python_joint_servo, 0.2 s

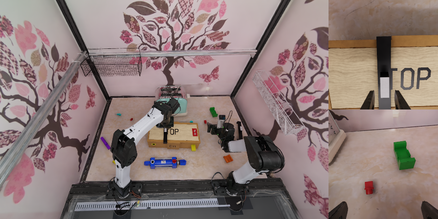R joints 0 93 23 45 -3 4, 394 -299 75, 91 4 -41, 1 -100 -8, 92. L joints -40 110 104 -72 -8 -36, 329 60 169, 26 -2 -97, -6 -100 1, 24. Camera -128 71 888, 64 -1 -77, -2 -100 -1
right.servo_j([0.004, 1.616, 0.404, 0.786, -0.045, 0.070])
right.gripper.move(0.092)
left.servo_j([-0.690, 1.919, 1.822, -1.260, -0.142, -0.621])
left.gripper.move(0.024)

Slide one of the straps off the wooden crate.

left.servo_j([-0.703, 1.897, 1.728, -1.173, -0.152, -0.649])
